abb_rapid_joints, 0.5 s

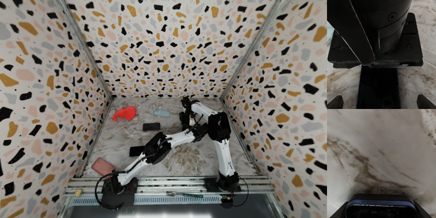R joints 19 137 112 -57 3 18, 471 -150 15, 15 -1 -99, 1 -100 1, 74. L joints -62 146 122 -35 -47 -48, 382 -156 72, 82 2 -58, 2 -100 -2, 89. Camera -54 61 794, 64 -2 -77, -1 -100 1
T_ROB_R: MoveAbsJ [19.1,137.4,112.3,-56.8,3.2,18.5], vmax, fine, tool0;
T_ROB_R: g_MoveTo 74.4;
T_ROB_L: MoveAbsJ [-62.5,146.0,122.2,-34.5,-47.4,-48.3], vmax, fine, tool0;
T_ROB_L: g_MoveTo 88.9;

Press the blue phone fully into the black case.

T_ROB_R: g_MoveTo 56.6;
T_ROB_L: MoveAbsJ [-61.8,147.6,120.5,-30.6,-46.4,-47.0], vmax, fine, tool0;
T_ROB_L: g_MoveTo 42.1;
